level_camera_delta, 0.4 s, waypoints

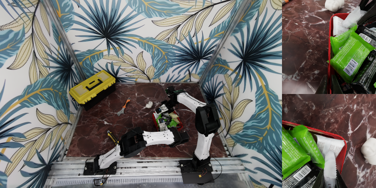R 177 823 474, -42 91 -4, -51 -20 84, 15. L 151 831 332, -22 71 67, 95 0 31, 6. Camera 895, 2 78 62, 100 -2 0

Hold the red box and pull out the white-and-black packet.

R500498500501500500493 L498504498498500501494
